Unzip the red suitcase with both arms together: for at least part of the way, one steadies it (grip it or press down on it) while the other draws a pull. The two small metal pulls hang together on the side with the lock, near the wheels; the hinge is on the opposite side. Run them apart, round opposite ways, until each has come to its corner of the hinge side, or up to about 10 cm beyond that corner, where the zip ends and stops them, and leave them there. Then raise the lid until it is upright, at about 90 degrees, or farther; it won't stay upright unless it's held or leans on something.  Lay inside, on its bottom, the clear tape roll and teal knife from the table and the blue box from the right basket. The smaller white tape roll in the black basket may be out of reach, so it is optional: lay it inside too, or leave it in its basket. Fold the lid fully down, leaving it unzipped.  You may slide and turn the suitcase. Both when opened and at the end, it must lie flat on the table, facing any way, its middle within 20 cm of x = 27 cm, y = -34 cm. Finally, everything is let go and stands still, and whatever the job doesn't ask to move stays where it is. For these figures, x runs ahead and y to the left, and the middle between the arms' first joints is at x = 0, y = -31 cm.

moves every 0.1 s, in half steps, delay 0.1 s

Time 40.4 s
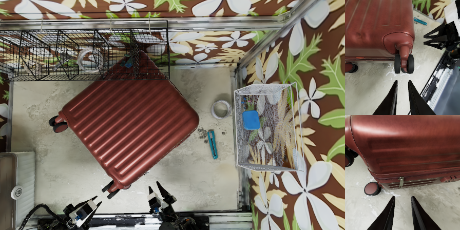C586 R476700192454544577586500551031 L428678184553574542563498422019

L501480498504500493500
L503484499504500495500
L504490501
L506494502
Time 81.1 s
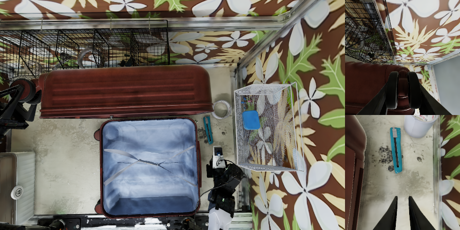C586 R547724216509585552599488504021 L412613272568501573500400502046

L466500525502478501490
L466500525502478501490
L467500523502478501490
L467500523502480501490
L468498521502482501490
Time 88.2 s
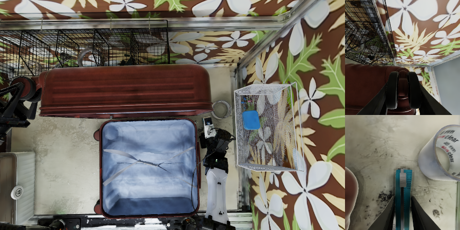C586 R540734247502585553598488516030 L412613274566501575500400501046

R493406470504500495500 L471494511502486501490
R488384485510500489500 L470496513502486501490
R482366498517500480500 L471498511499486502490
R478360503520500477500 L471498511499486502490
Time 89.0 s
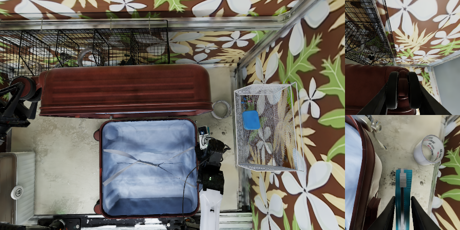C586 R536714235517586547595473516030 L412613274566501575500400501046

R486356485527498484500 L471496511499488502490
R475380481522488491500 L471498511499486502490
R463406473516476495500 L471496511500488500490
R451414465513470498500 L471494511502486501490
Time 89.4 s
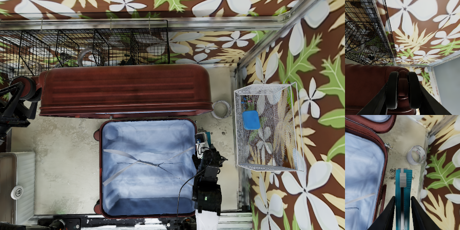C586 R534699230523583551592464516030 L412613274566501575500400501046

R435424460514462503500 L471496511502488501490
R422444457510456508500 L471498511499488502490
R424462462508458509500 L471498511499488502490
R418476460504454512500 L471496511500488500490
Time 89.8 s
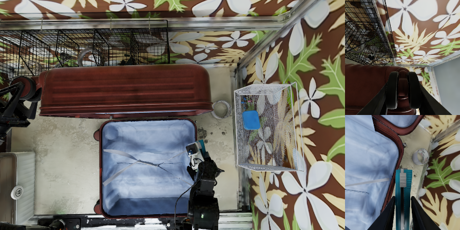C586 R527694222517583553588463530030 L412613274566501575500400501046

R417478458505452516500 L471494511502488501490
R430472468509460516500 L471494511502488501490
R427472467509458518500 L471496511500488500490
R421476465509454518500 L471496511499488502490
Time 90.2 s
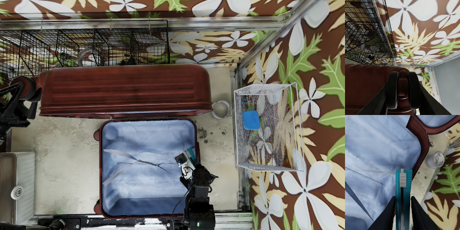C586 R518697214504587549583470547030 L412613274566501575500400501046

R425478471509458518500 L471496511499488502490
R423484464506456519500 L471496511502488501490
R420486461506454521500 L471496511502488501490
R429484468508460520500 L471498511502488501490
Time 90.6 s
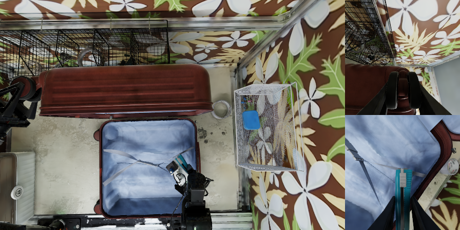C586 R510700207492589544575476562030 L412613274566501575500400501046

R426486463508458522500 L472498509499488502490
R423488460507454523500 L472496509499488502490
R431484467509460522500 L472496509499488502490
R428488463507458523500 L472494509502488501490
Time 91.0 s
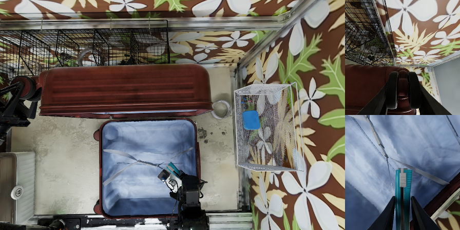C586 R502704200480591536563484576030 L412613274565501576500400501046

R425492458507456523500 L470494509502488501490
R434488465508460522500 L472494509502488501490
R431492460506458525500 L470496509499488502490
R428494457506456527500 L470496509499488502490
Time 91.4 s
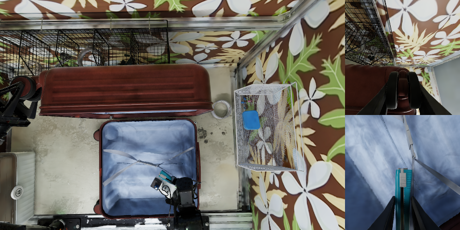C586 R495709193470592526550491586030 L412613274565501576500400501046

R435490466506462525500 L472496509499488502490
R434496463506460525500 L470494509502488501490
R434502463506460527500 L472494509502488501490
R438504465506462527500 L472494509502488501490
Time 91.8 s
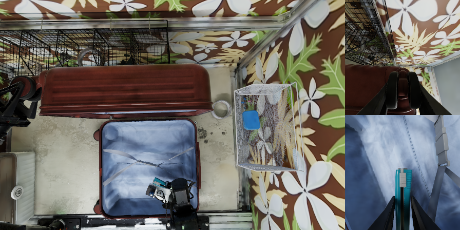C586 R488714185462591516535498594030 L412613274565501576500400501046

R446512478508470526500 L470496509499488502490
R453514495511478525500 L472496509499488502490
R457518503511482523500 L472496509499488502490
R460512508512484521500 L472494508502488501490
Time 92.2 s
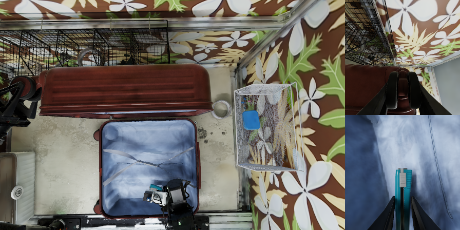C586 R485721178457590506523504597030 L412613274565501576500400501046

R463494515516488522500 L470494509502488501490
R466488520516490522500 L472494509502488501490
R468486519516492522500 L470496509499488502490
R469490517515492520500 L470496509499488502490
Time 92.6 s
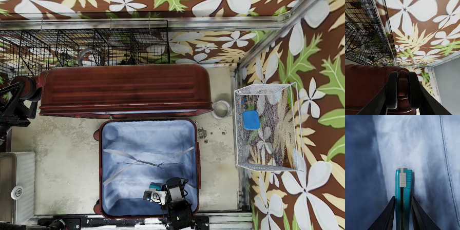C586 R483726177456590505519504598030 L412613274565501576500400501046

R472490516513494519500 L470496509499488502490
R474492515511494516500 L472494508502488501490
R477494513509494516500 L472494508502488501490
R479498512510496514500 L470494509502488501490
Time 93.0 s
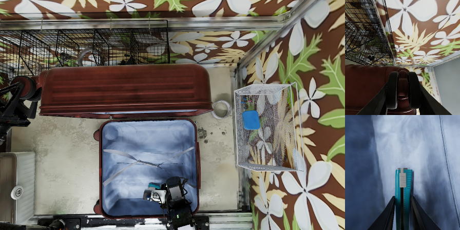C586 R482728178454588506518503598030 L412613274565500576500400501046

R480496510508496513500 L470496509499488502490
R483496507507496511500 L470496507499488502490
R485496506506496508500 L470496507499488502490
R485496506506496508500 L472494508500488500490
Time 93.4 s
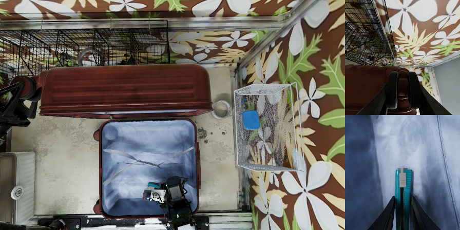C586 R481728179452587507518502598030 L412613274565500576500400501046

R487496506506496508500 L472494508500488500490
R487496506506496508500 L470494507500488500490
R487496506506496508500 L470494507500488500490
R488494504508496509500 L472494508500488500490
R488494504508496509500 L472494508499488502490
R488496504506496508500 L470496507499488502490
R488496504506496508500 L470494507500488500490
R488496504506496508500 L472494508502488501490
R488496504506496508500 L472494508502488501490
R488496504506496508500 L472496508499488502490
R488496504506496508514 L470496507499488502490
R488496504506496508507 L470496507499488502490
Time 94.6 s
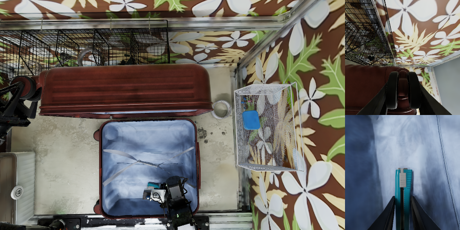C586 R481728179452587507518502598032 L412613274565500576500400501046

R488492504506496508500 L470494507500488500490
R489490507506498506500 L472494508500488500490
R491490503504498506500 L472494508500488500490
R493490502 L472494508500488500490
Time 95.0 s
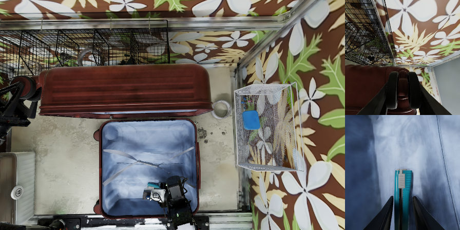C586 R480729179450586507517501599037 L412613274565500576500400501046

R494492500 L472494508500488500490
R494484500 L472494508499488502490
R494476500 L472496508499488502490
R496462501 L472494508500488500490
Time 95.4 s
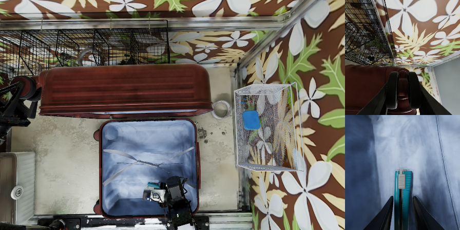C586 R480729179450586508516500599037 L412613274565500576500400501046

R495446503 L472494508500488500490
R501418515503506503500 L472494508500488500490
R507398523503514503500 L472494508500488500490
R522400535503530503500 L472494508500488500490
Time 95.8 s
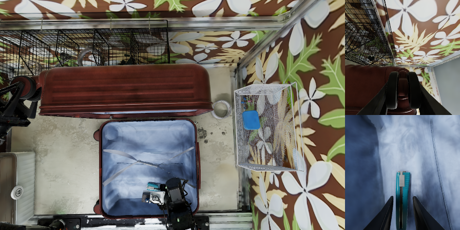C586 R480721180449586510517499599037 L412613274565500576500400501046

R534414543504542501500 L472494508500488500490
R546438547500552500500 L472496508499488502490
R550452552500556500500 L472496508499488502490
R556456561504558499500 L472494508500488500490
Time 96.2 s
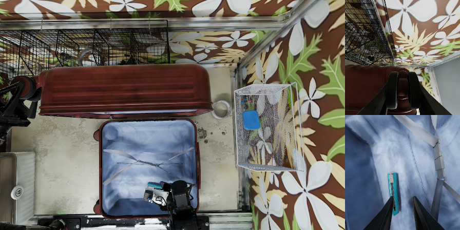C586 R484710187450584521534496594037 L412613274565500576500400501046

R558454568507560498500 L472494508500488500490
R559450575511560499500 L472494508500488500490
R563446582515560499500 L472494508500488500490
R566448581517560499500 L472494508500488500490
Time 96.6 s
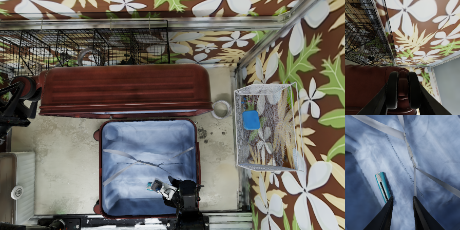C586 R492706194458584534557496582037 L412613274565500576500400501046

R568452580517562499500 L472494508499488502490
R570450580517562499500 L472494508499488502490
R573448583516562501500 L472494508500488500490
R577444585519562500500 L472494508502490501490
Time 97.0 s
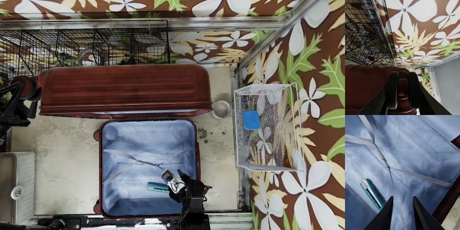C586 R500702203469583547577493563037 L412613274565500576500400501046

R580444583519562500500 L472494508502488501490
R581448580519564500500 L472494508499488502490
R583450580521564501500 L472496508499490502490
R586452583521564501500 L472494508500490500490
